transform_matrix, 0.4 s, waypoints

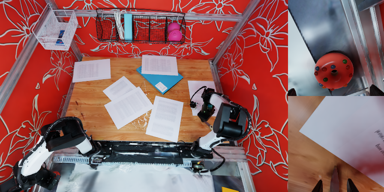R 213 -391 21, -19 -19 -96, 71 -70 -1, 30. L -163 506 63, -13 10 -99, 33 94 5, 94. Camera -121 23 939, 47 0 -88, 3 -100 2
right matrix: 0.674 0.712 -0.194 0.213 0.687 -0.702 -0.187 -0.391 -0.269 -0.008 -0.963 0.021; gripper: 0.030
left matrix: -0.936 0.328 -0.130 -0.163 0.317 0.943 0.102 0.506 0.156 0.054 -0.986 0.063; gripper: 0.094

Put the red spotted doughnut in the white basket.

right matrix: 0.704 0.681 -0.199 0.208 0.661 -0.732 -0.167 -0.394 -0.259 -0.014 -0.966 0.054
left matrix: -0.930 0.337 -0.146 -0.171 0.321 0.939 0.121 0.513 0.178 0.066 -0.982 0.023; gripper: 0.095
